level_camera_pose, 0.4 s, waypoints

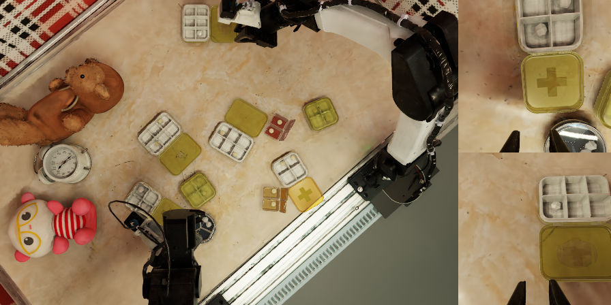R 24 800 351, -64 77 -1, 0 2 100, 22. L -131 794 -120, -27 95 17, 61 3 79, 23. Camera 862, 0 100 9, 100 0 0
R506700338436577499500502600022 L467699220473595517561503579023

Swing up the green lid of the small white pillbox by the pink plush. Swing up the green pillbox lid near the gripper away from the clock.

L465699219463590522553501585024
